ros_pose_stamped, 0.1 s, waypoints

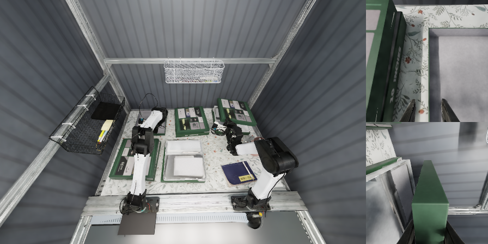R 485 -258 152, 99 -10 -8, 7 -11 99, 30. L 461 329 68, 0 64 -76, 100 0 0, 29. Camera -46 68 798, 63 0 -78, -1 -100 -1
right_pose: {position: {x: 0.4852, y: -0.2585, z: 0.1519}, orientation: {x: 0.571, y: 0.463, z: 0.480, w: 0.479}}
right_gripper: {position: 0.0304}
left_pose: {position: {x: 0.4609, y: 0.3291, z: 0.0678}, orientation: {x: -0.664, y: -0.664, z: -0.243, w: 0.243}}
left_gripper: {position: 0.0289}

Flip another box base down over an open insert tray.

right_pose: {position: {x: 0.4886, y: -0.2658, z: 0.1374}, orientation: {x: 0.569, y: 0.466, z: 0.479, w: 0.480}}
right_gripper: {position: 0.0000}
left_pose: {position: {x: 0.4616, y: 0.3287, z: 0.0680}, orientation: {x: -0.664, y: -0.666, z: -0.240, w: 0.241}}
left_gripper: {position: 0.0297}
